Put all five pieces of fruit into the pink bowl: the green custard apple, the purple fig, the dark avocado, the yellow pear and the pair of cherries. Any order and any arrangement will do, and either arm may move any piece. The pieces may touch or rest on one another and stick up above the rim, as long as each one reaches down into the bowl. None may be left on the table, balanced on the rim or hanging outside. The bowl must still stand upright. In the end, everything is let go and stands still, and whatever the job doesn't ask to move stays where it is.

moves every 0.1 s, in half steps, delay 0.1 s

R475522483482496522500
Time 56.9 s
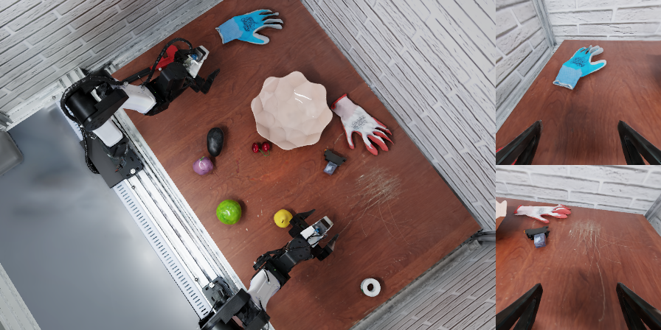C581 R563841258569544557566493425090 L474843387557544569575507434090

R449544466462490546500
R415510462450482560500
R390472464446478567500
R365462472442472566500
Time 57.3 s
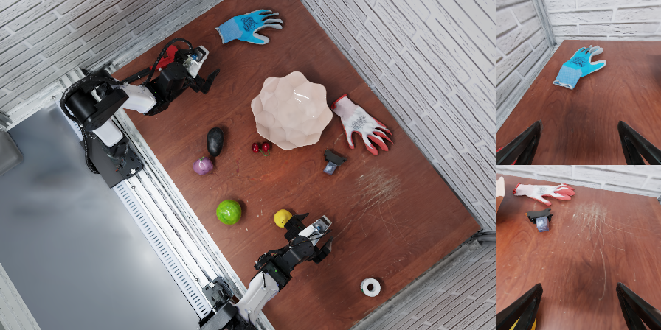C581 R558840255559562552570494428090 L474843387557544569575507434090

R341474476437468569500
R339506490439466561500
R356518499447470548500
R403534500463480534500
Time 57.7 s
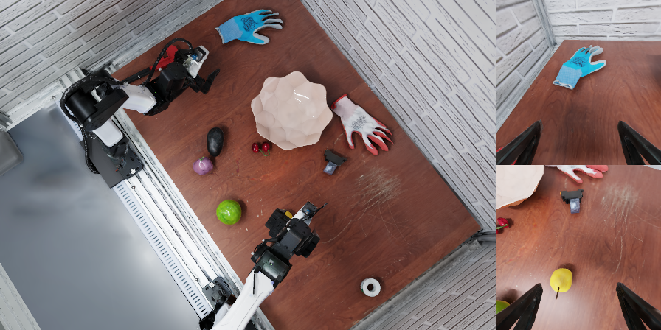C581 R540830259534583545582497443090 L474843387557544569575507434090

R446536503476488521500
R480520497489498512500
R491504502497500505500
R496496501
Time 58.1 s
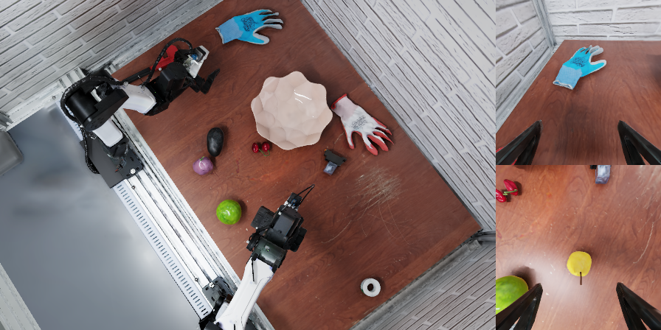C581 R531836260521591535587499451090 L474843387557544569575507434090

R495494503
R495494503
R495494503
R497494503
R497494503
R497494503
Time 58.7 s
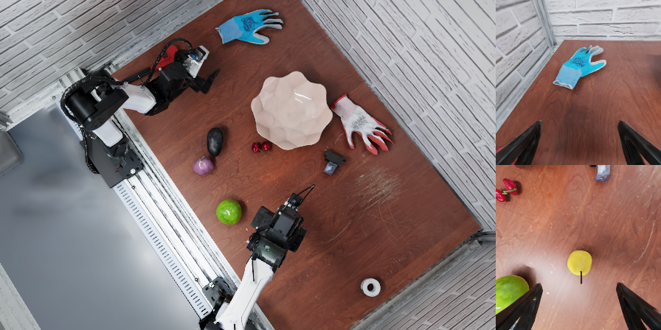C581 R531835260521591535587499450090 L474843387557544569575507434090

hold
hold
hold
hold
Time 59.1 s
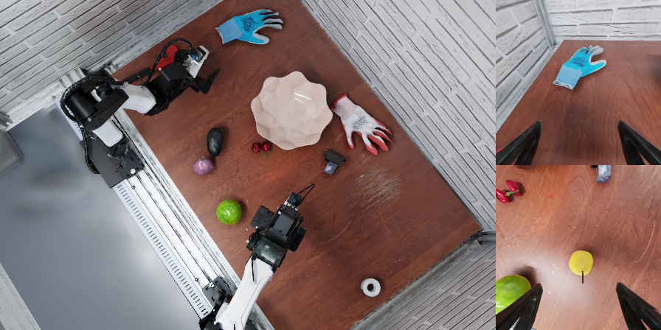C581 R530835260520592535587500450090 L474843387557544569575507434090

hold
R514508518507500496500
R526518535512500493500
R531554541515500491500
R531590539512500493500
R520610519503500497500
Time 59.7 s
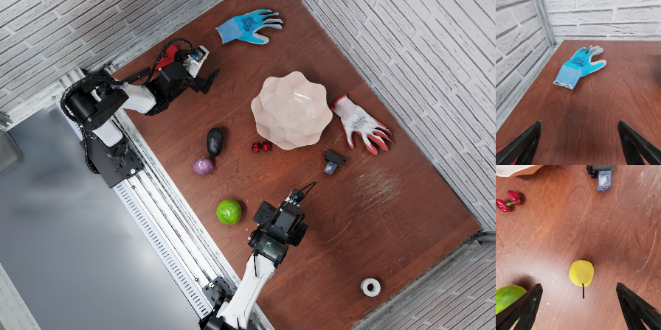C581 R532839264522590538587500450090 L474843387557544569575507434090

R514608512500500498500
R509576504500500498500
R505556497500500498500
R503532495500500498500
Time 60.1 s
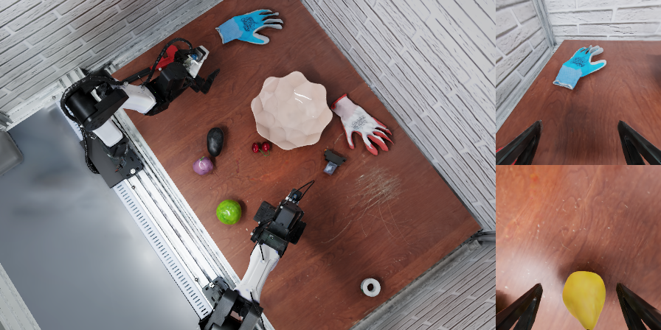C581 R533855265520591535587500450090 L474843387557544569575507434090

R502522490498500500500
R501518488
R499516487
R499516487
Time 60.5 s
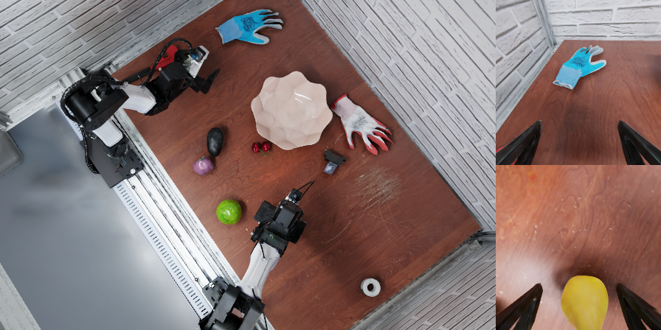C581 R533856265520591536587500450090 L474843387557544569575507434090

R499516487
R499516487498500501460
R499516487498500501460
R500510492498500500473
R500506494498498500492
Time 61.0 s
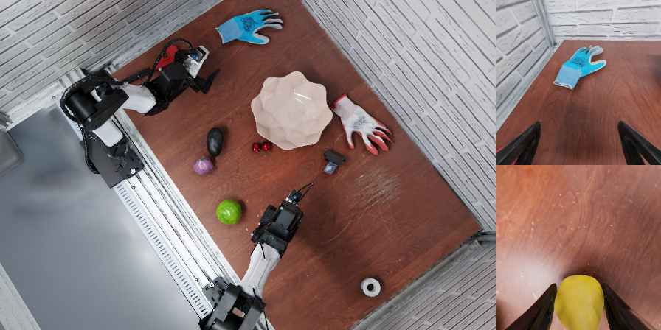C581 R533857265520591536587501450053 L474843387557544569575507434090

R500506494498498500493
R500506494498500500494
R500506494498500500494
R500506494498500500504
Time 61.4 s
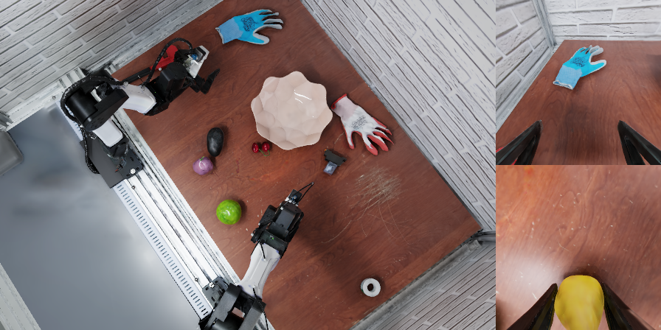C581 R533857265520591536587501451052 L474843387557544569575507434090

R500506494
R500506494
R490492481491500504506
R484480467483500508500
R485430486486500507500
R492382508491498504500
R507348572508496494500
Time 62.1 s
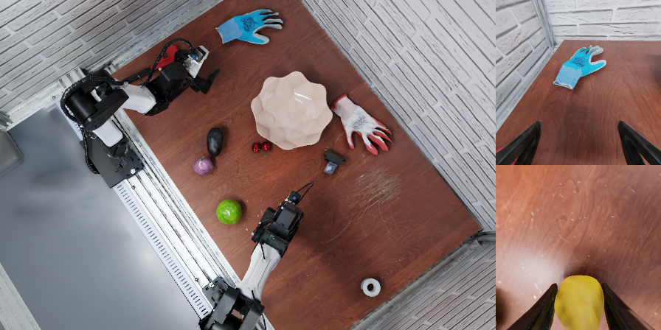C581 R532854263517594531587501451052 L474843387557544569575507434090

R514342615517492488500
R509380643517490490500
R510420655515490491500
R509460659512492493500
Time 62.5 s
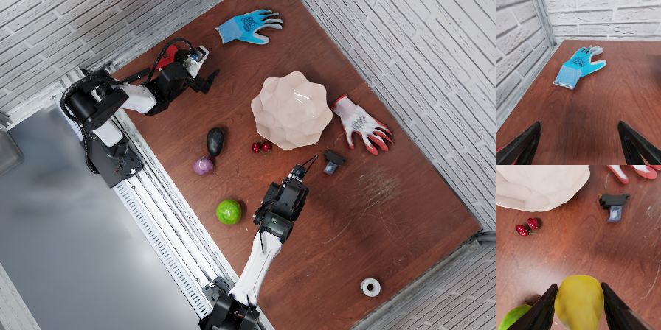C581 R535831284520588543590501457052 L474843387557544569575507434090

R508472663514490493500
R509478669517490492500
R511480676521490491500
R511496678523490489500
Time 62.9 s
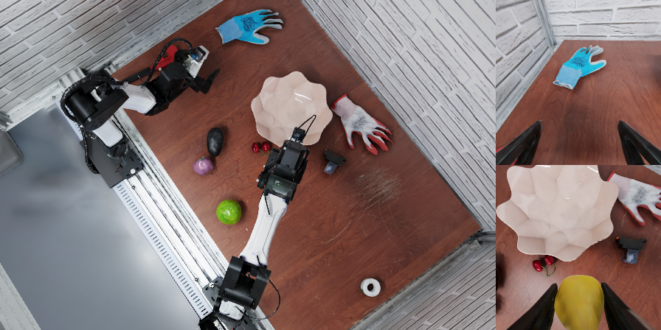C581 R536831310518586548593501464052 L474843387557544569575507434090

R511512678525490490500
R510538657525492490500
R510556639523492491500
R505564594517494492500
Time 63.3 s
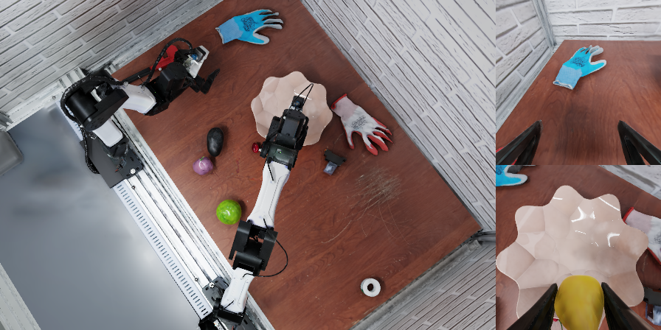C581 R538840335518581556595501468052 L474843387557544569575507434090

R502560566514496493500
R498534539512498495500
R497516528509498496500
R496502517507498498500
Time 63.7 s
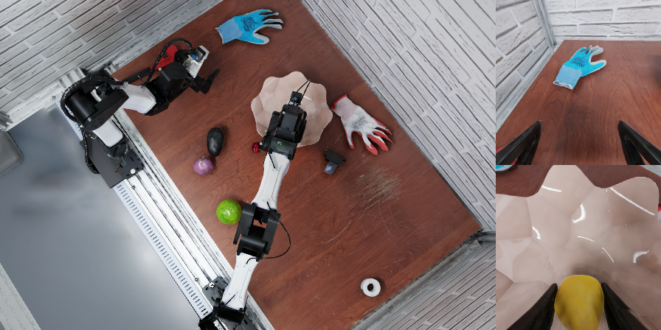C581 R539853342518580558595500470052 L474843387557544569575507434090

R493502511
R492502508
R492500508
R493496511
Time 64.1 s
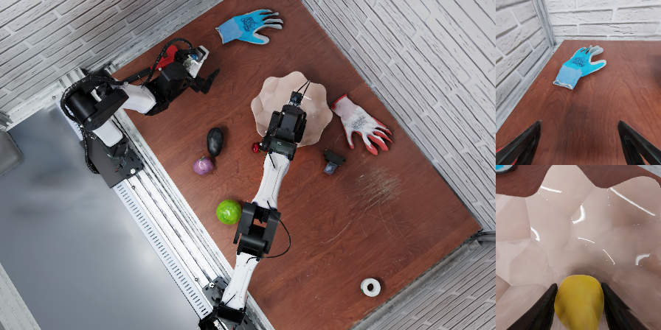C581 R540854342518579558595500470052 L474843387557544569575507434090

R493494511
R493496511502500499517
R494496509502500499517
R497498505500500498511
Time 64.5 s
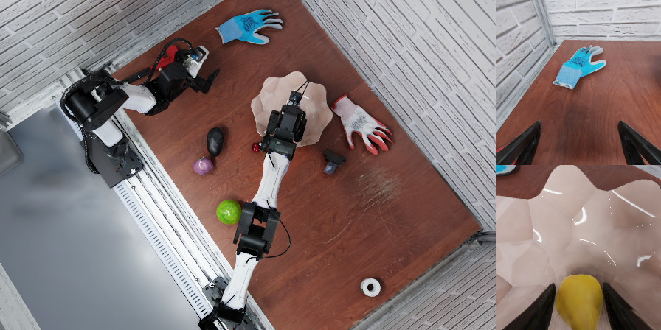C581 R539854343518579559596500470062 L474843387557544569575507434090

R501498504
R504498501
R504496501
R503492503
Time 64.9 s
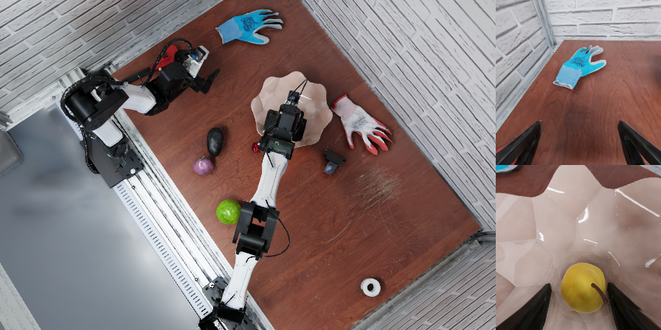C581 R538854344518579559596500471068 L474843387557544569575507434090

R503492503
R503494503
hold
R503502497
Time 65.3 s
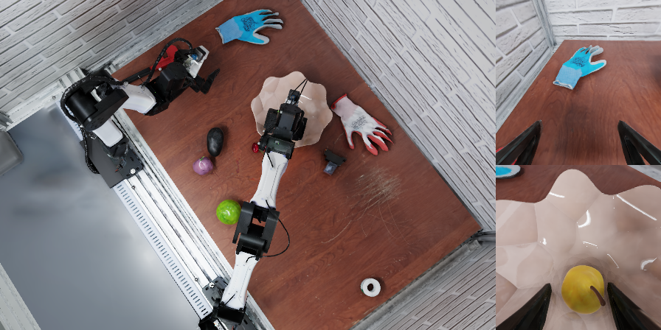C581 R538853344518578560596500471068 L474843387557544569575507434090

R501504496
R501502496
R501502496
hold
R500504498
R500504498
R500502498
R498482493498500501500
R497464489495500503500
R486410482507496498500
R477354478520494495500
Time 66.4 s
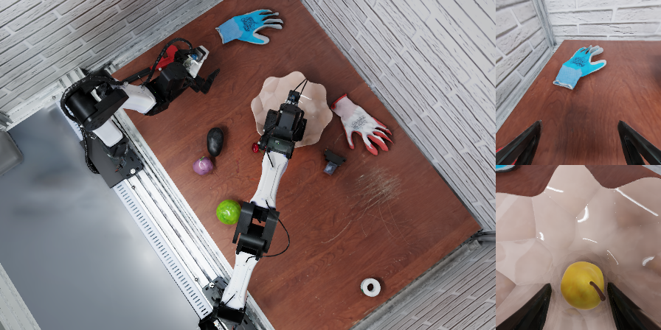C581 R538854343518580557596500471068 L474843387557544569575507434090

R452332445537488491500
R430320425553482487500
R410362399557478486522
R402402397559474486522
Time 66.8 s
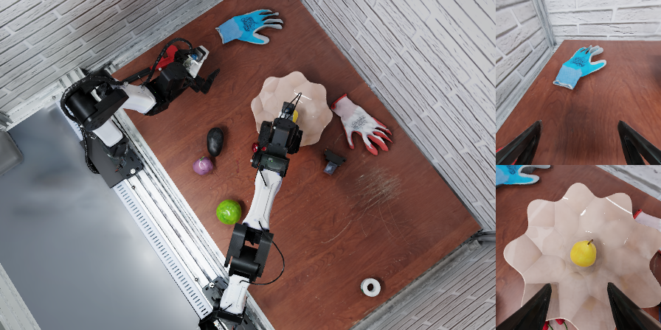C581 R531838329518574564596499473072 L474843387557544569575507434090

R411468403550476490512
R423510414541478492500
R450530446526484496500
R469536469513488499500
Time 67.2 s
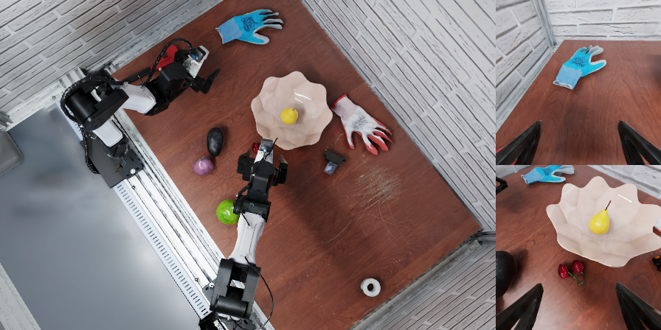C581 R518842308514566574598500482089 L474843387557544569575507434090

R484498500515492498500
R489484510515494498500
R488488505511494499500
R487492501508494500500
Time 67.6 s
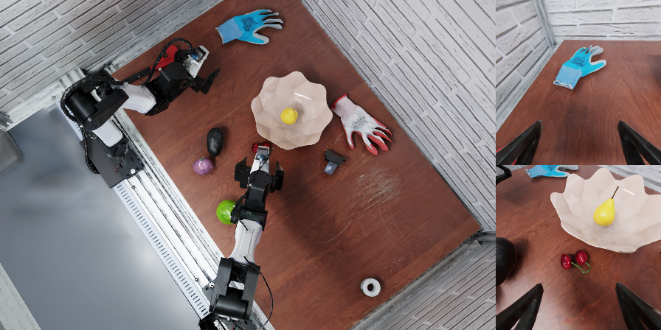C581 R517845306513563577599499484089 L474843387557544569575507434090

R488496499506494501500
R486498499504494501500
R489494501504494501500
R493492502
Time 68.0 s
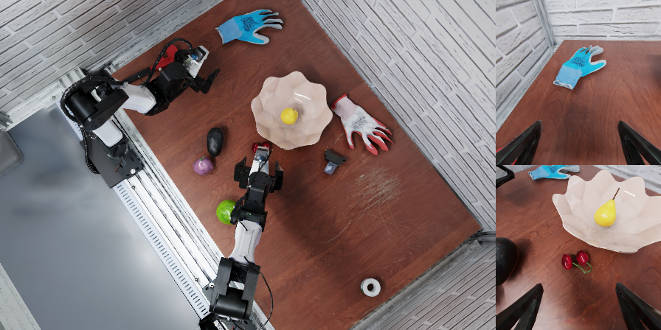C581 R516845306512562578599500485089 L474843387557544569575507434090

R496494501
R498496500
R500496500
R502494500
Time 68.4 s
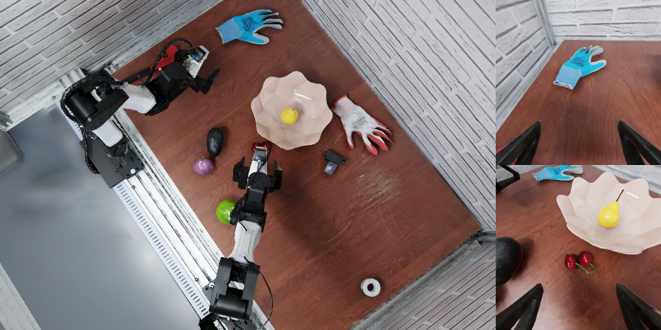C581 R515845306510561578599500487089 L474843387557544569575507434090

R502494500
R502494500
R502494500
R502494500
R502494500
R502494500
R502496500
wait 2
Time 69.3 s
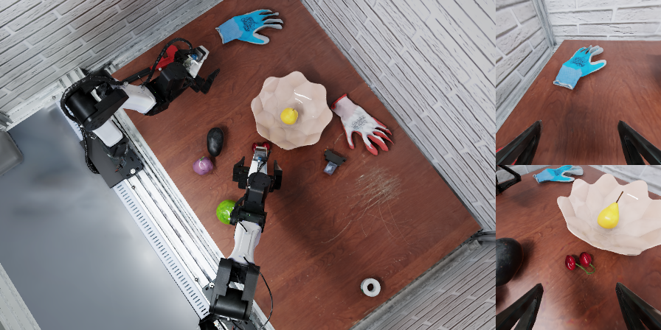C581 R515845306510561579599500487089 L474843387557544569575507434090

hold
R503504513502502499500
R505510528507504498500
R508536551507504498500
R509562572504506499500
R508576574500504500500
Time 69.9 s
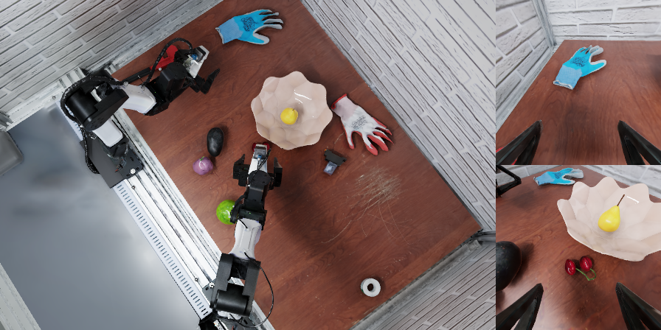C581 R515847310510559580599500487089 L474843387557544569575507434090

R508572566
R508548550502504500500
R507536537
R505522522
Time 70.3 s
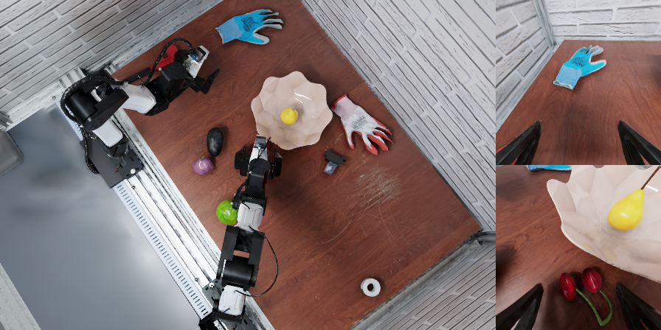C581 R516857318510561579599500488089 L474843387557544569575507434090

R502516515
R502516509
R500516508
R500518506
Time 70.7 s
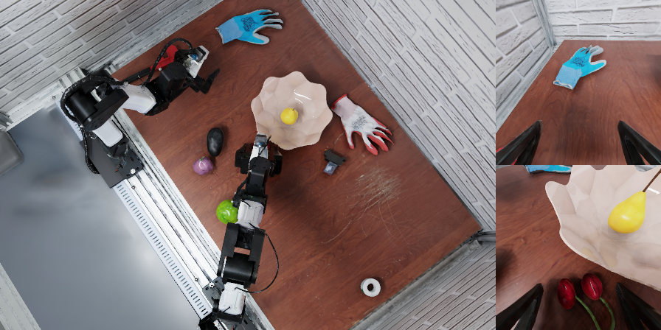C581 R516857320510560579599500488089 L474843387557544569575507434090

R500518506
R501516504
R503508505
R503500503500502500460
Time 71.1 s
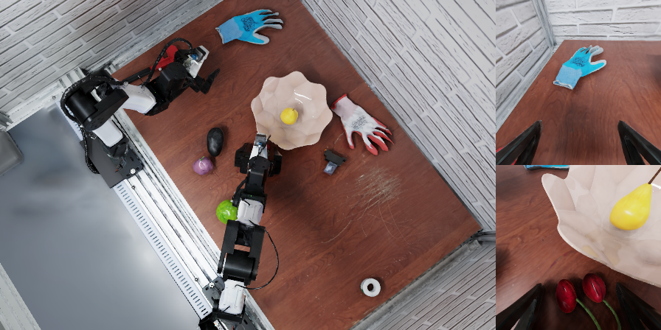C581 R516860320511560579599500486089 L474843387557544569575507434090

R501500502498502500460
R500502500498500500474
R499504498498500501492
R499506496498500501493
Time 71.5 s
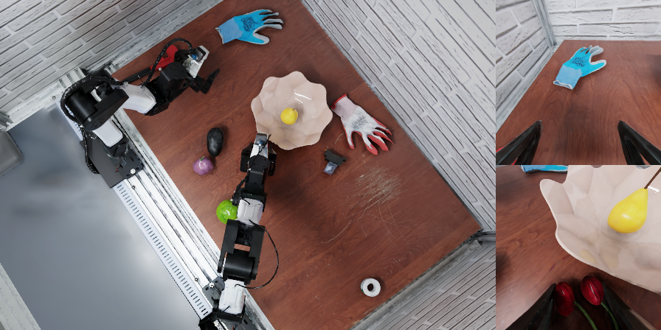C581 R516859321512560579599500485053 L474843387557544569575507434090

R499506496498500501493
R499506496498500501504
R499506496
R499506496
R499506496
R499504498
R499504498
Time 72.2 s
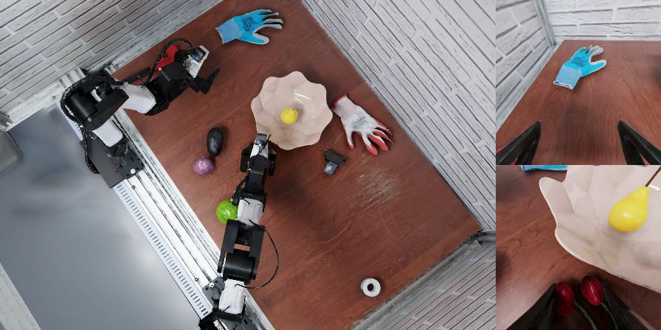C581 R516859321512560579599500485052 L474843387557544569575507434090

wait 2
R497502472492500500506
R492502449485500502500
R486472408470504505500
R482444376455508507500
R488394400453510507500
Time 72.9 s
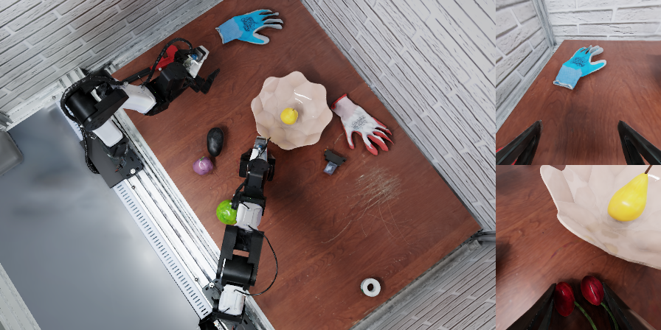C581 R515858314511566574599501484052 L474843387557544569575507434090

R495356439457510506500
R524378502459510506500
R550414539459510508500
R578470567459512508500
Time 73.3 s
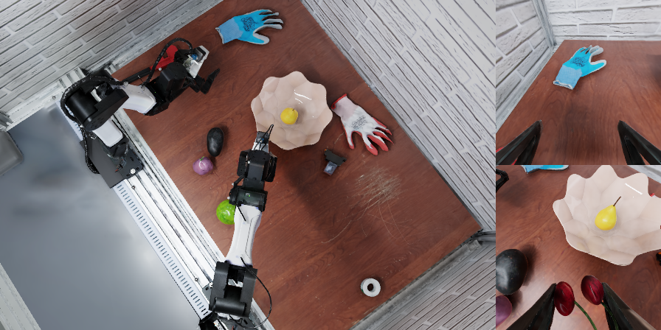C581 R516833313512575565598501481052 L474843387557544569575507434090

R598514578454514509500
R590554574465514508500
R573564572478510505500
R539574535489506501500
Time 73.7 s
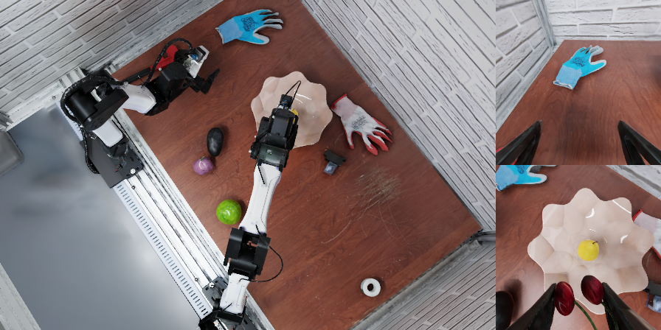C581 R531833332514583554596501473052 L474843387557544569575507434090

R520572519
R506556500
R504540499500500498500
R505526497
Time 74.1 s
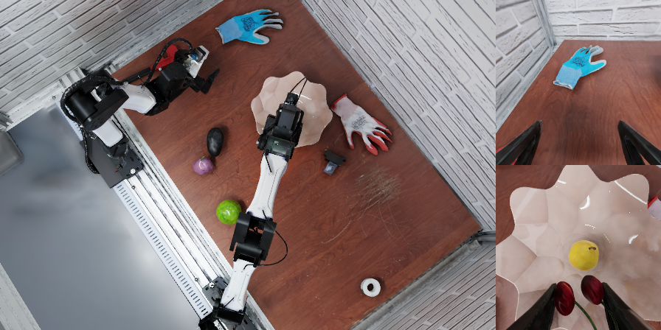C581 R534845335514586549596501471052 L474843387557544569575507434090

R504514499500500498500
R506506500
R504504499
R504504499
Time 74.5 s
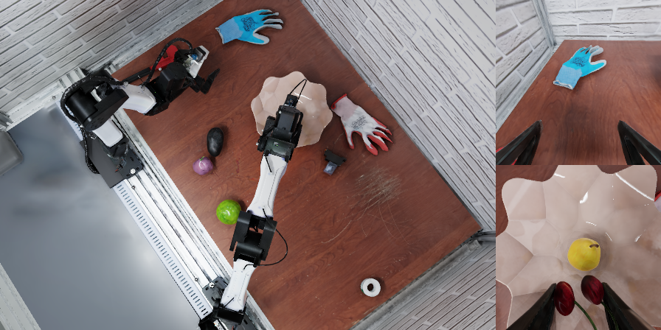C581 R534847334514586549596501471052 L474843387557544569575507434090

R504504499
R504504499498502500517
R505506497498500500517
R505506497498500500511
R504504499
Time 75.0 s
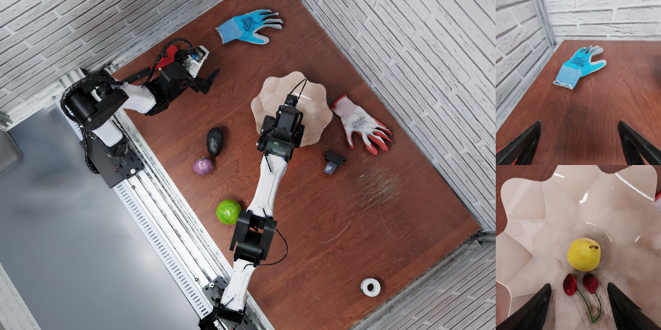C581 R534847335514586549596501471068 L474843387557544569575507434090

hold
hold
hold
R500496500
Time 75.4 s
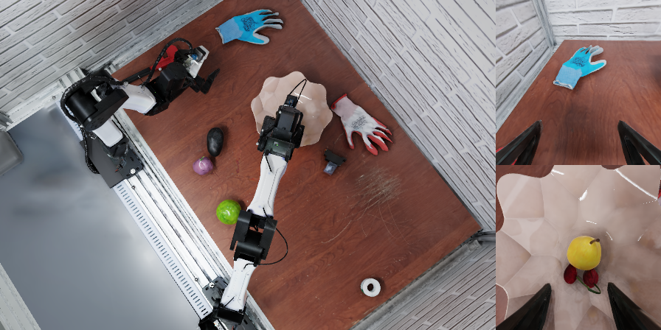C581 R534848334514586548596501471068 L474843387557544569575507434090

R500494500
R500494500
R500494500
R500494500
R500494500
R500494500
R500494502
R500494502
R501494502
R501494502
R501494502
hold
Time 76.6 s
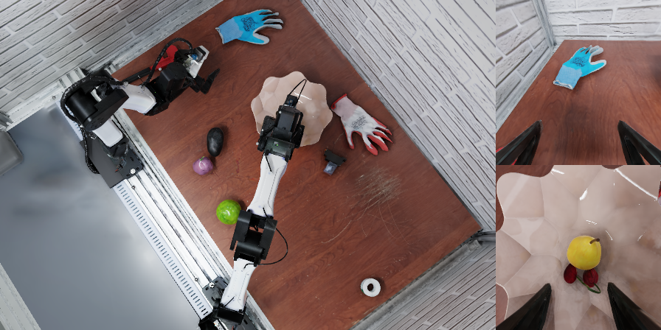C581 R534848334514587548596501471068 L474843387557544569575507434090

hold
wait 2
R499486489496500501500 L472528479487480511500
R495474480491500502500 L444554459473462524500
R504432466494504500500 L428554403460442535500
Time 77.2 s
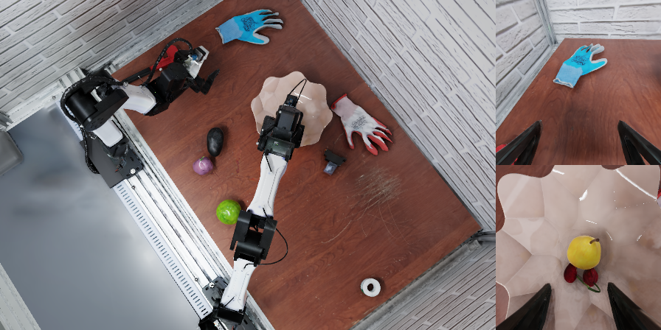C581 R534847334514587547596500471068 L473844385554547569576507436090

R514394454498506500500 L415542365456428543500
R532378423504514499500 L430514338450420541500
R549366403513522497500 L438494338449414537500
R560400371511528497500 L453488327442412533500
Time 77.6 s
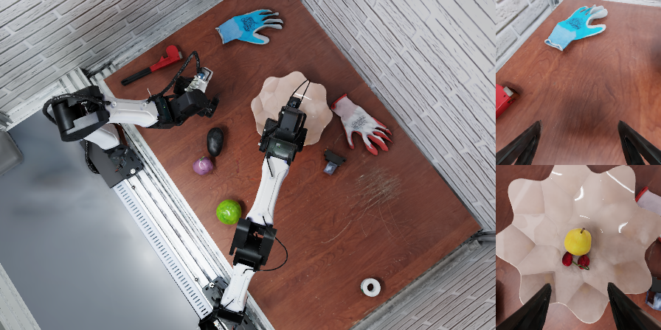C581 R536837327515588545595500469068 L473847364535568565586504450090

R558448352506532500500 L468486310439412530500
R553488348500532502521 L480490311444424525500
R550504350500530502521 L486492327451436521500
R548498359502528500512 L474500384468456519500
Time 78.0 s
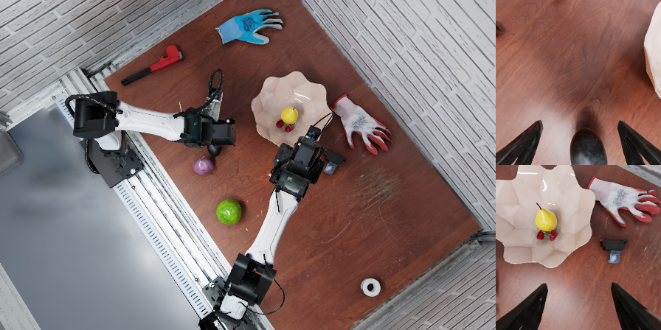C581 R546828303522588542589500454083 L482844336517586549596496474090

R545490365504524501500 L471504437485476517500
R533484401504518499500 L464504479496486516500
R522488431504512499500 L471502493500492515500
R506498467 L475500500503494513500
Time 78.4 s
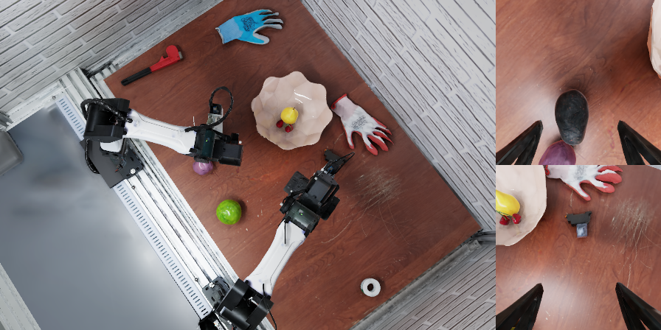C581 R555827281528588537581499441089 L482844324510591540599495486090

R493504486 L477498502503496513500
R491502496 L479498503503498513500
R492500498 L479498503503500513500
R492500498 L481500503503500511500
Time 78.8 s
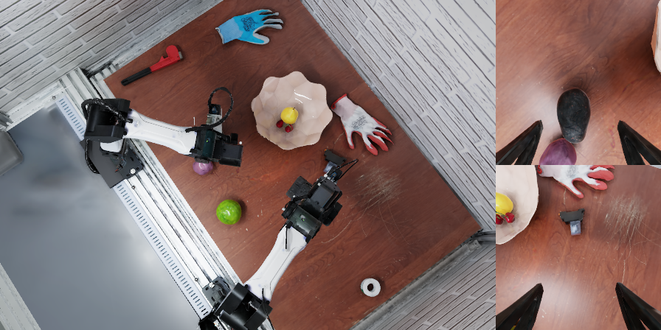C581 R556827278529588536580499440089 L481844324508591540599496488090

R492500498 L483500502504500509500
R492498498 L489500501503500505500
R496496501 L495500503
R498496501
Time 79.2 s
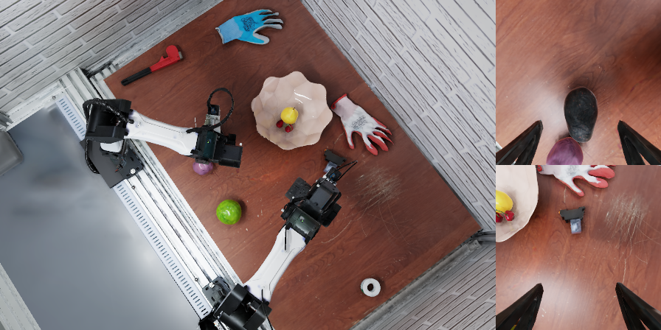C581 R555827278529588537580499440089 L479844324504591540599501488090

R500498502
hold
hold
hold
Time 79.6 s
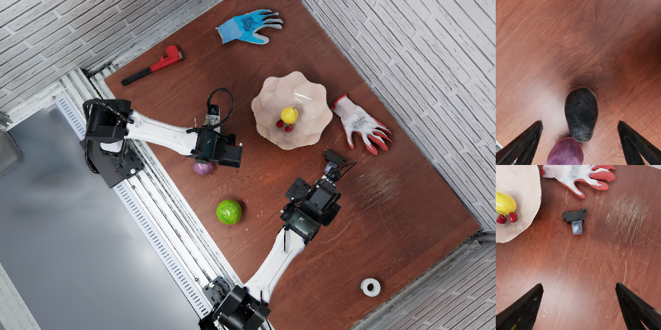C581 R555827278529588538580500440089 L479844324504591541599501488090

hold
L515516498501506494500
L531534493499512489500
L525562498500516492500
L514584503501518496500
L500574508501514502500
